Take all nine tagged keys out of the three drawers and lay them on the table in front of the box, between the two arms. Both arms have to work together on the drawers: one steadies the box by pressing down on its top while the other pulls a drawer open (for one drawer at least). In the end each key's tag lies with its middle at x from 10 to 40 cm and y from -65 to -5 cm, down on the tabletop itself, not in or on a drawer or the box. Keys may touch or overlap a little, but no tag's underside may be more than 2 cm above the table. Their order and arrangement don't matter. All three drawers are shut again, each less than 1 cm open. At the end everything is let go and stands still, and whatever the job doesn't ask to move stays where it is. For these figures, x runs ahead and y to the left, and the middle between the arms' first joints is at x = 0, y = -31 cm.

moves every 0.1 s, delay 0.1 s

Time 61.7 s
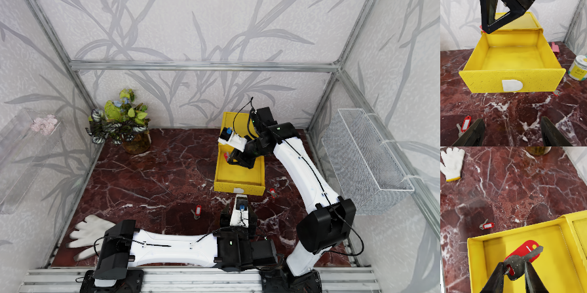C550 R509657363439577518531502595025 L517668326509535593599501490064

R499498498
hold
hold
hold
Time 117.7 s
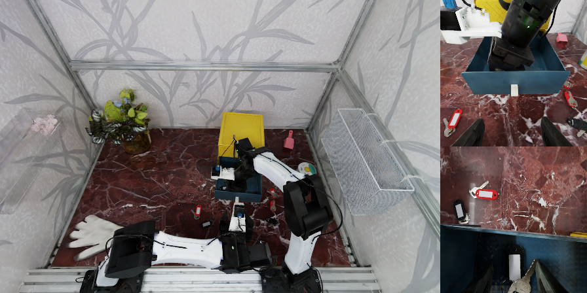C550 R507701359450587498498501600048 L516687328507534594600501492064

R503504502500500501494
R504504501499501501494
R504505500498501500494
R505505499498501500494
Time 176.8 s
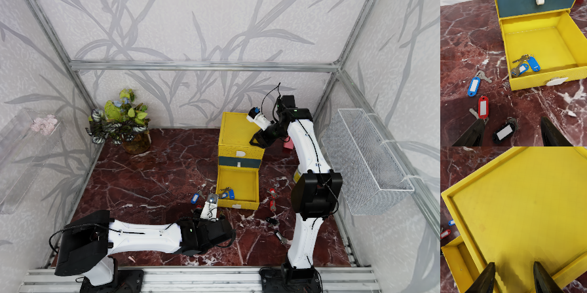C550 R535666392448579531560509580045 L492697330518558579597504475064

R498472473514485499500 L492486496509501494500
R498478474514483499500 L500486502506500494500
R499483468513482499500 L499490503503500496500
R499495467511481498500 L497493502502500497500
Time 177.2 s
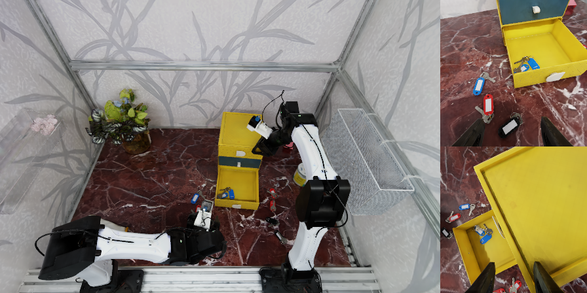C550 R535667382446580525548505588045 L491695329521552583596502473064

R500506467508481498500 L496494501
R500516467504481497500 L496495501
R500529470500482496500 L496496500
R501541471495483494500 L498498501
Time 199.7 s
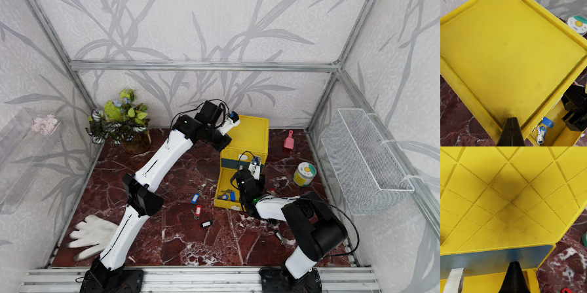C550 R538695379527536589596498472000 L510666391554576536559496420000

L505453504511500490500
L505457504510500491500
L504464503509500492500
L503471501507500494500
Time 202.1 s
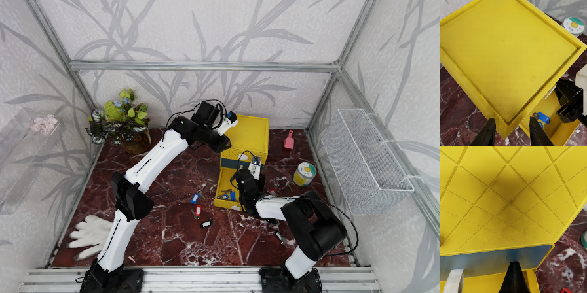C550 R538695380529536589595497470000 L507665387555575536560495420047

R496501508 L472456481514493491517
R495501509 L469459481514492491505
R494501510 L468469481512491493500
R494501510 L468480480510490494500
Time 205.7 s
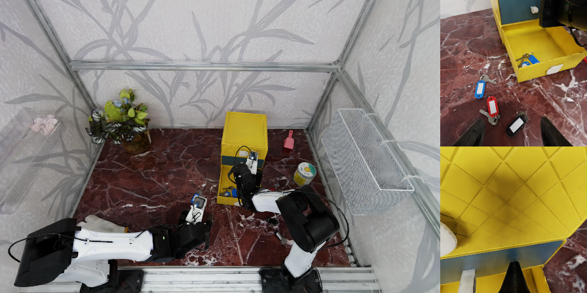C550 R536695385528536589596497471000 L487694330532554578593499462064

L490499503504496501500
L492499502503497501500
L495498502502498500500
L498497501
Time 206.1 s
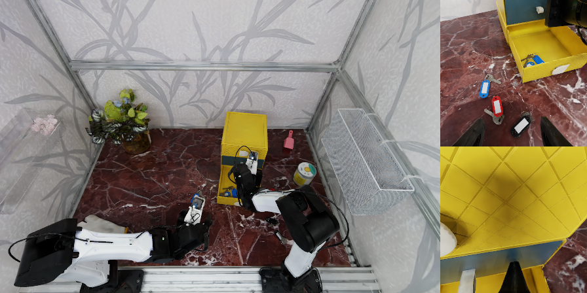C550 R536695385528536589596497471000 L484694330529552580594502465064

L499497500
L500497500
L500498500
hold
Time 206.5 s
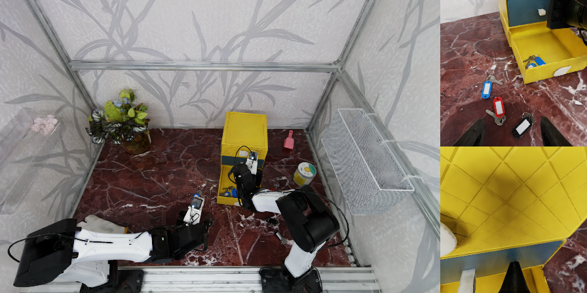C550 R536695385528536589596497471000 L484694331529552581594501466064

hold
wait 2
R499500485499498500540
R497500470498495499540
R499497471499495499535
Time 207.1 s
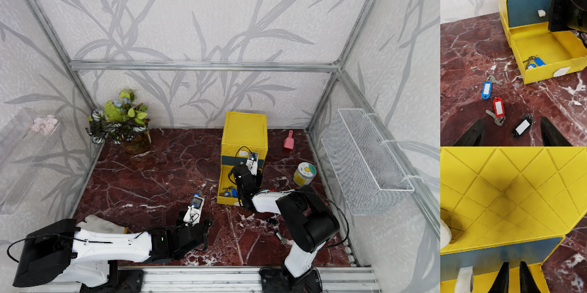C550 R537698381528539588596494472038 L484694331529551581594501466064

R494489476499489499511
R493487483497483499506
R492491482494477497500
R491493482492474496500
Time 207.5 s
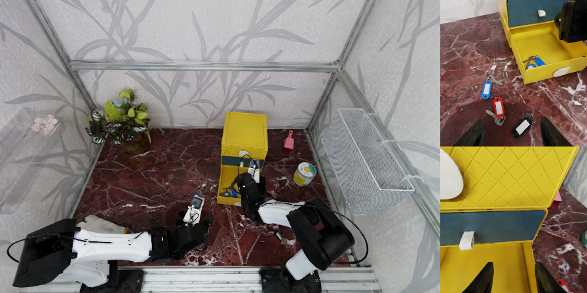C550 R536696373517541590598492485049 L484694331529551581594501466064

R492495485491472495500
R491498486490471494500
R491501489490470494500
R491502489490469494500
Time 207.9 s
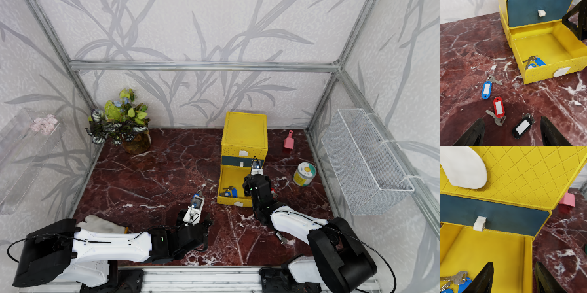C550 R537693370499548588599487508049 L484694331529551581594501466064

R492503490489468494500
R491501491490467494500
R489496494491467495500
R488490496493467496500
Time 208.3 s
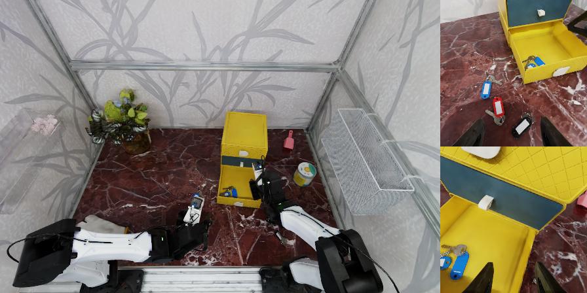C550 R540697368483560578593483533049 L484694330529552580594501465064

R488488496493466497500
R490491495492466496500
R490495494491466496500
R491499491490466496500
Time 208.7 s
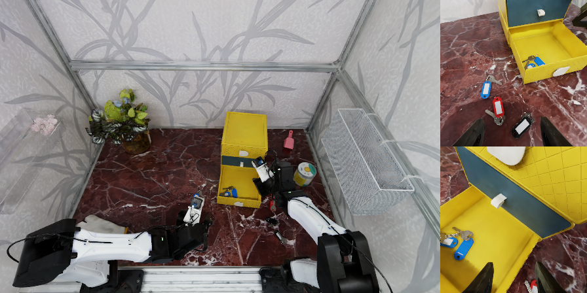C550 R541694369468567567580482557049 L484694330529552580594501465064

R491500489490467497500
R491499489490467497500
R491498490490468498500
R491498490490468498500
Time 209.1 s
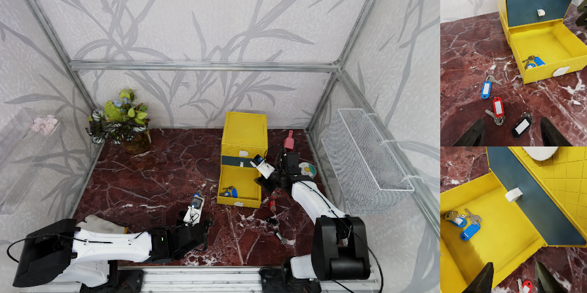C550 R541694370456575549560484578049 L484694330529552580594501465064

R491498489489469498500
R492499487488469499500
R492498487488469499500
R493499486488470499500
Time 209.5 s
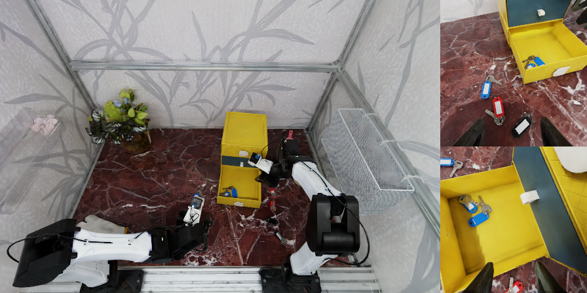C550 R541695371451582529536488593049 L484694330529552580594501465064

R493498484487471499500
R493498483487471499500
R493497483489479501500
R494497482491487503500
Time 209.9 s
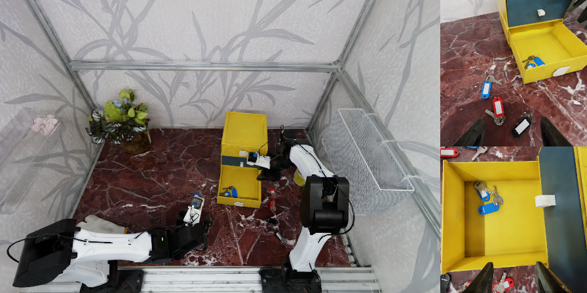C550 R541695373450586511511494599049 L484694330529552580594501465064

R495496481493493503500
R495495486495496504500
R495495490496497504500
R495495492496498504500
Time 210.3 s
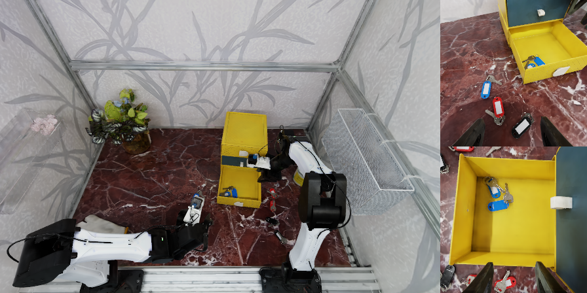C550 R541696369450587505506498600049 L484694330529552580594501465064

R494495494497499504500
R495496497498500503500
R496498498498500503500
R498499499
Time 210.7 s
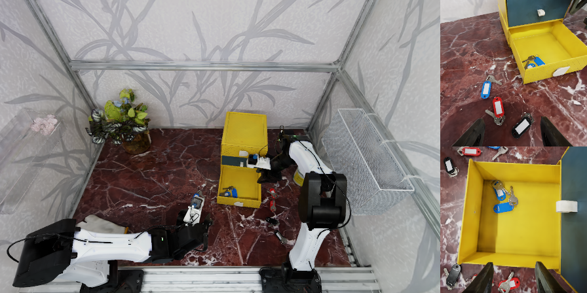C550 R540694368448586502505500600049 L484694330529552580594501465064

hold
hold
hold
hold
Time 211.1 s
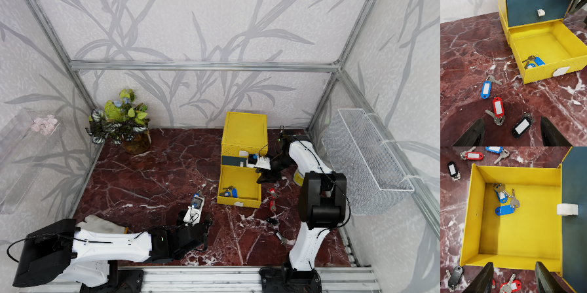C550 R540694368447585501505501600049 L484694330529552580594501465064

R486503498500500493494
R472506495500500487494
R470506494500500485500
R469506493501501482500
R474505494502504480500
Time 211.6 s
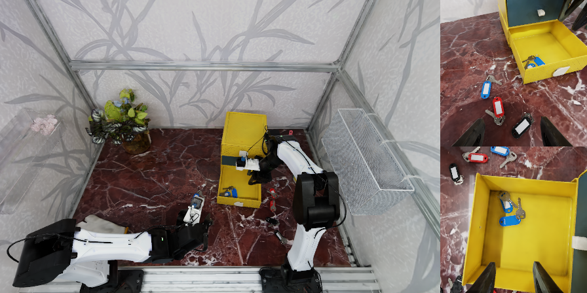C550 R528696365455589496499503600044 L484694330529552580594501465064

R481504497503505482500
R477502497504505481500
R474502499504505479500
R478500502505505481500
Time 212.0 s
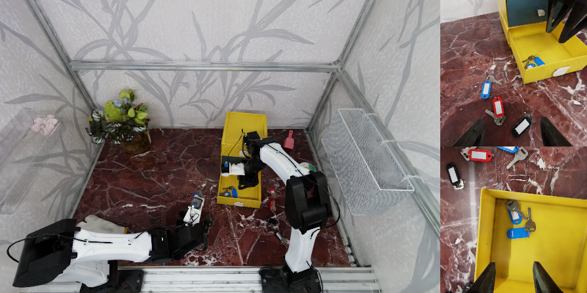C550 R518698362471596496499503600044 L484694330529552580594501465064

R476509501503505484500
R479519498501506486500
R482520499501505489500
R486524502502504497500
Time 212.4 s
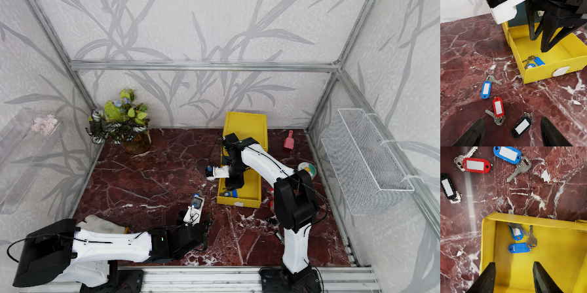C550 R508702360483598495499505600044 L484694330529552580594501465064

R490523506504504505500
R494524508505504509500
R495519507504503509500
R494513510505503510500
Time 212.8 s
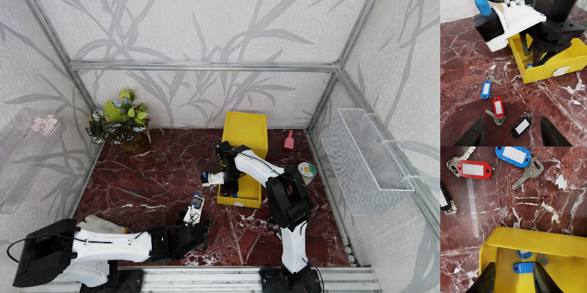C550 R506709358481598494499506600044 L484694330529552580594501465064

R493509511506502510500
R494509509505502509500
R495507508504502508500
R496505508504502508500
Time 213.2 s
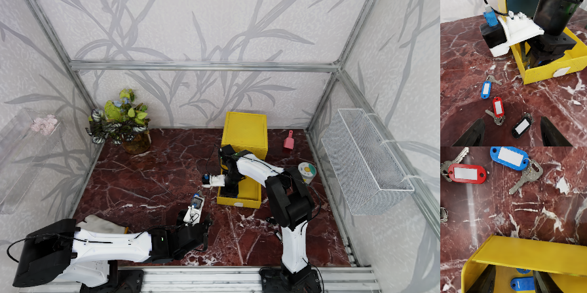C550 R504714359472596496500504600044 L484694330529552580594501465064

R497506507504501507500
R498507506504501507500
R497506506504501506500
R498503506504501505500
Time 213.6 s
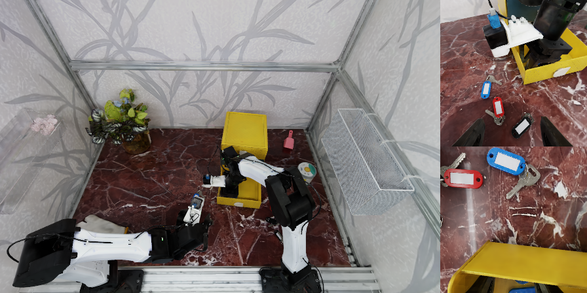C550 R504717359466594497501504600044 L484694330529552580594501465064

R499501505503500503500
R500500505503501502500
R501500504503501501500
R502500504
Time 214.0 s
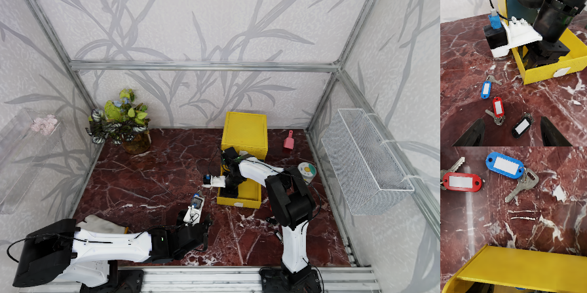C550 R503717360464593497501503600044 L484694330529552580594501465064

R502500503
R502499503
R501498503
R501497503
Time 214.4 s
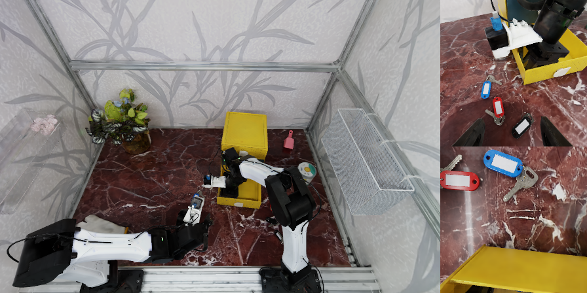C550 R503718360464593498501502600044 L484694330529552580594501465064

R501497502
R501496502
R500496501
R500497501
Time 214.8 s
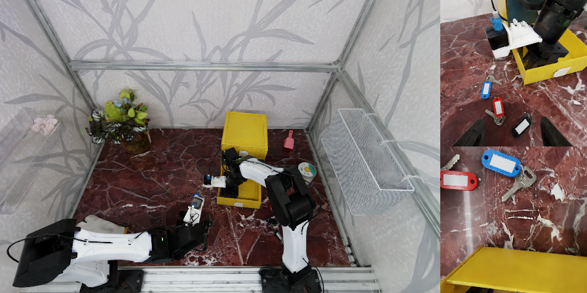C550 R503718360464593499501502600044 L484694330529552580594501465064

R501497501
hold
hold
hold
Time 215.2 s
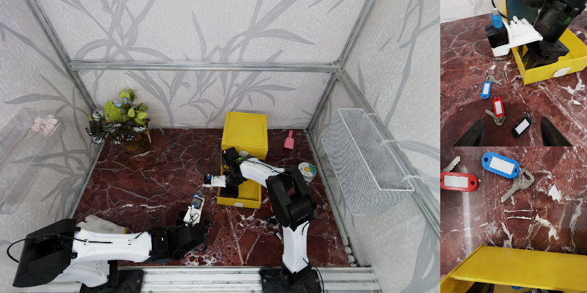C550 R503717360464593500501501600044 L484694330529552580594501465064

hold
R501505499499500500495
R502509499499500500495
R504514499499500500495
R505517499500500500495
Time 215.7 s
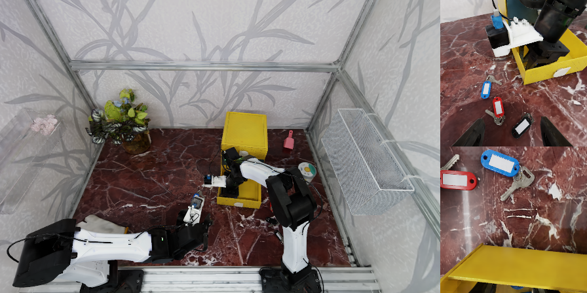C550 R504718360464593500502501600038 L484694330529552580594501465064

R504515500500499500495
R502512501500499500495
R501509502500499500495
R501510501499499500495
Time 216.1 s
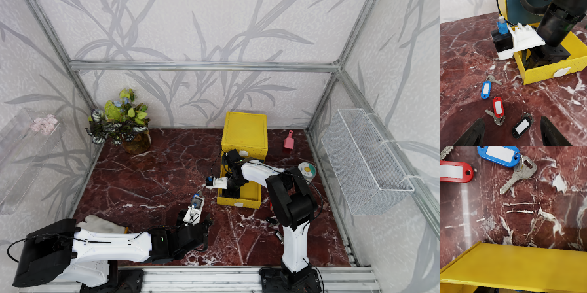C550 R505720360464593501503500600031 L484694330529552580594501465064

R502511500499499500495
R501511499499499500495
R501511498498498500495
R501511497498498500495
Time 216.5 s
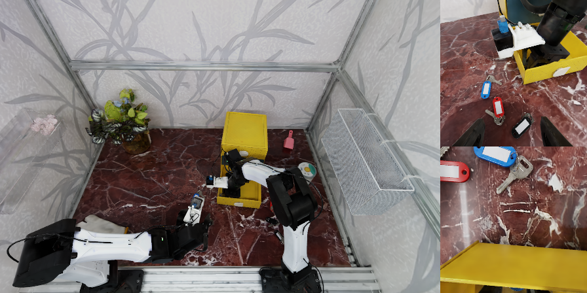C550 R505720361463593501503500600025 L484694330529552580594501465064

R501511497498498500495
R500511497498499500495
R500509497498499499495
R500509496498499499495
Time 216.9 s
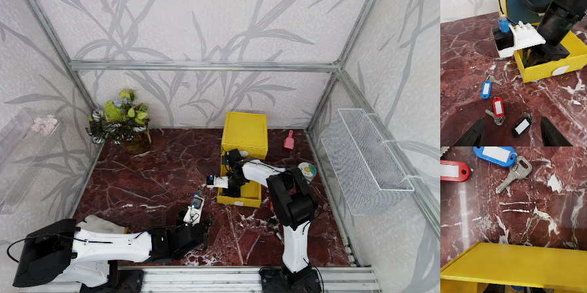C550 R505719361463593502502499600020 L484694330529552580594501465064

R500501495498499499495
R500494496497499499495
R501480495497500493495
R502466496497500487495
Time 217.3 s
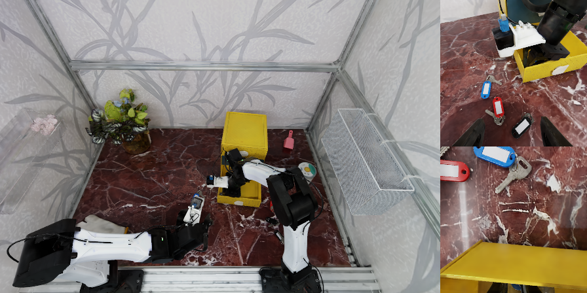C550 R506719361464593500502500600014 L484694330529552580594501465064

R504455498498500481495
R505450497499500477495
R509448491497501476495
R514448487495503476495
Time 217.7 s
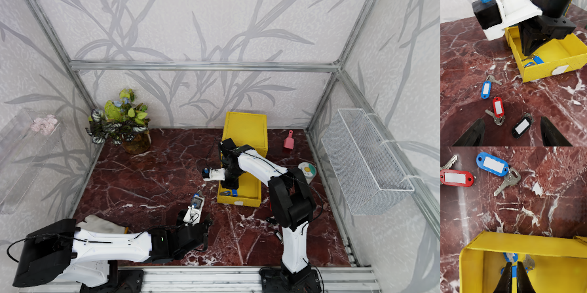C550 R504703364479598504500496600004 L484694330529552580594501465064

R516467486494503481500
R515486485493503486500
R513501484493502490500
R508503488495502493500
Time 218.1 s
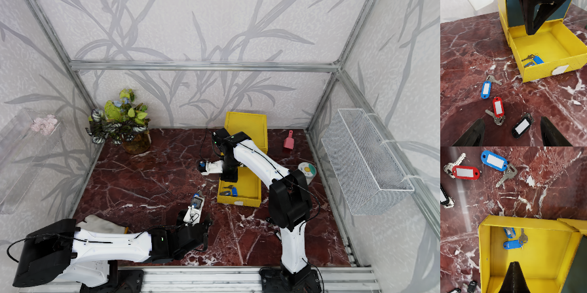C550 R507695363491600501501499600000 L484694330529552580594501465064

R503500493497501496500
R501499495498501497500
R500499496
R498498499
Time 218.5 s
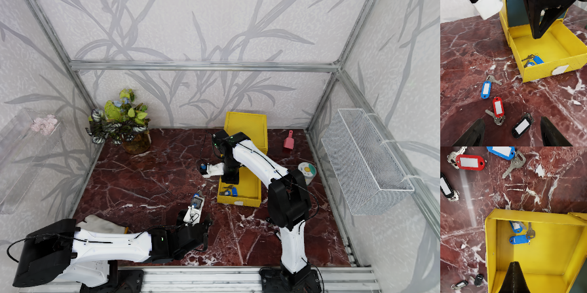C550 R509695361495600499502501600000 L484694330529552580594501465064

R498498501
R499498502
hold
hold
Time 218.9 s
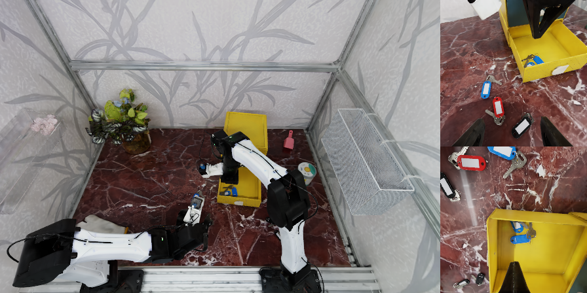C550 R508694361495600499503501600000 L484694330529552580594501465064

hold
R498510501500500505540
R496520501501500510540
R494529501500499513526
R491527503502499517500
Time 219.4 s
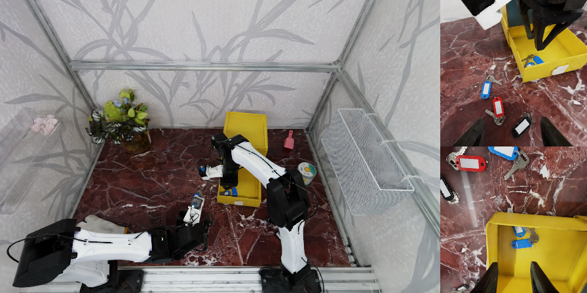C550 R508702359493600495503505600040 L484694330529552580594501465064

R489519510505499519500
R487517511506499520500
R486514511507499519500
R486512511507498517500
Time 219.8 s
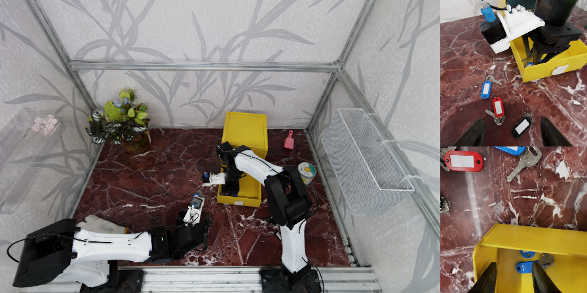C550 R507713359481598494503507600041 L484694330529552580594501465064

R488505510507498514500
R490502509506498512500
R492502507505499511500
R495500504504499509500
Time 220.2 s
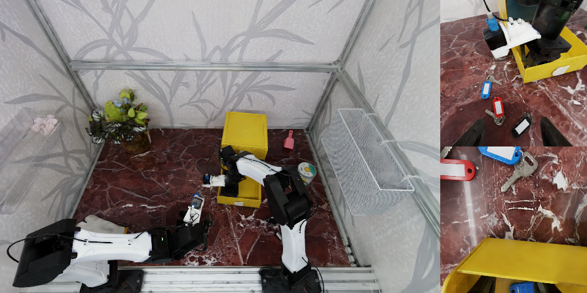C550 R505717360473596497502504600041 L484694330529552580594501465064

R497498501503499507500
R497494498503499506500
R497493495502499505500
R497492495502499505500
